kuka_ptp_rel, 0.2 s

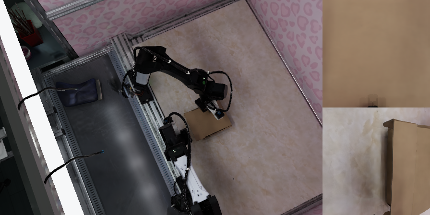R joints 89 76 51 -47 29 -10, 85 -33 111, 48 27 -83, 87 -1 50, 0. L joints -41 95 62 -33 17 39, 257 24 71, 10 -46 -88, -99 -15 -4, 0. Camera -79 -133 1386, 9 20 -98, 91 -42 0

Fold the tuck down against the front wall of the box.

R: PTP_REL {A1 -0.02, A2 -0.09, A3 0.00, A4 -0.16, A5 0.07, A6 0.12}
L: PTP_REL {A1 -0.02, A2 0.51, A3 -0.67, A4 1.20, A5 -0.26, A6 0.11}
